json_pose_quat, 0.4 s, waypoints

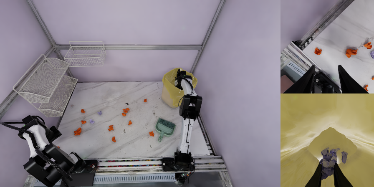R 519 -371 82, 24 7 -97, -13 -99 -10, 23. L 141 470 120, 13 15 -98, 74 -67 0, 52. Camera -130 -48 897, 63 -3 -78, -3 -100 2
{"right": {"position": [0.519, -0.371, 0.082], "rotation": [0.044, -0.990, 0.071, -0.117], "gripper": 0.023}, "left": {"position": [0.141, 0.470, 0.120], "rotation": [0.042, -0.909, -0.405, -0.091], "gripper": 0.052}}

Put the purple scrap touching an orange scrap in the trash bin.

{"right": {"position": [0.519, -0.366, 0.067], "rotation": [0.061, -0.990, 0.065, -0.108], "gripper": 0.020}}
